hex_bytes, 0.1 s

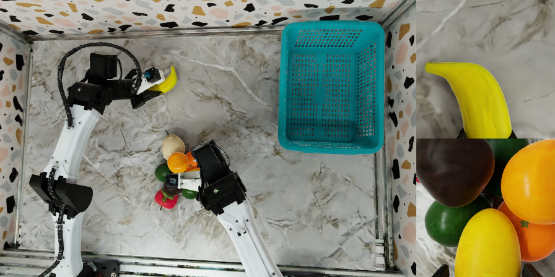R -109 776 -56, -42 91 -1, 3 3 100, 60. L -252 823 220, 65 73 20, 29 1 -96, 29. Camera 854, -12 99 7, 99 12 0

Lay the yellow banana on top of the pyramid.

7D183F7607BC7CC82C5AD8288877B67E37F081CCDB
